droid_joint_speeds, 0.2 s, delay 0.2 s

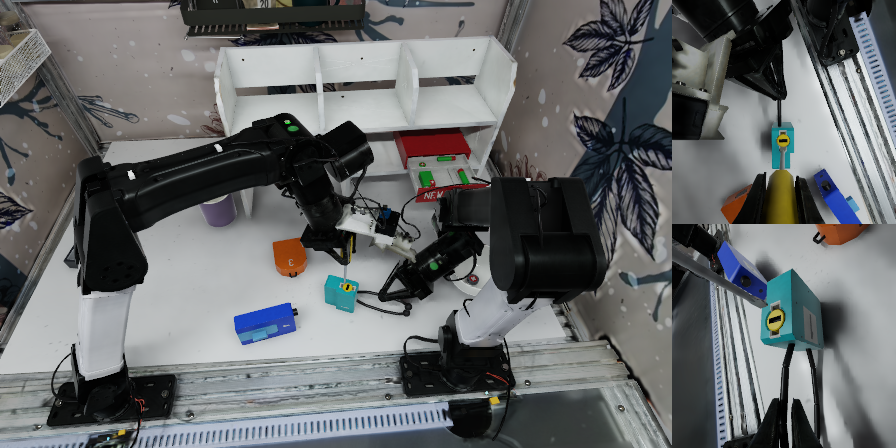R joints -4 83 36 -65 -47 -68, 137 -191 67, -19 76 -62, 75 -29 -59, 6. L joints -63 116 114 -73 16 47, 164 -113 174, -15 -33 -93, -93 37 2, 19. Camera -227 -69 712, 65 -5 -76, -8 -100 -1

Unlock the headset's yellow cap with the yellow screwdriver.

[-0.01, 0.03, 0.00, 0.00, -0.02, -0.02, 1.00, 0.01, 0.00, 0.01, -0.01, 0.00, 0.01, 1.00]
